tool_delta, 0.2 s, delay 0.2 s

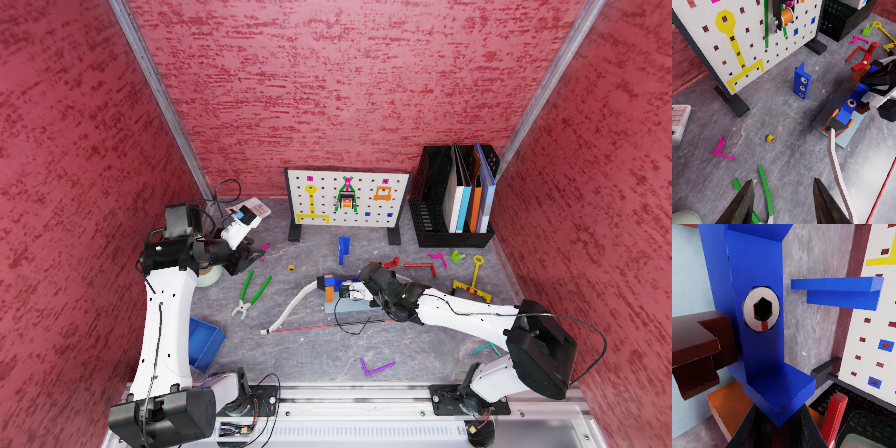R 123 774 415, -14 70 70, -7 -71 70, 24. L -194 584 399, 54 64 55, 71 1 -71, 44. Camera 879, 1 77 63, 100 -2 0

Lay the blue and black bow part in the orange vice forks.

R500499501500500500513 L500500500500500500499
